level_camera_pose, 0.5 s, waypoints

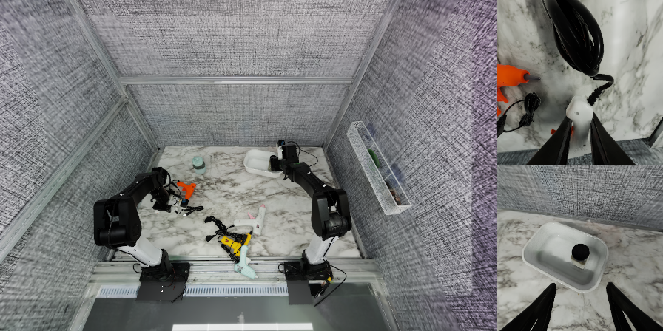R 161 725 615, -14 66 74, 98 1 18, 67. L -394 830 394, 1 100 -4, -14 -4 -99, 25. Camera 887, 0 78 63, 100 0 0
R540681404486566574598501518067 L402707349501600496486496401025

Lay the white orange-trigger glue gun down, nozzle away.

L400718350500600499482499402000
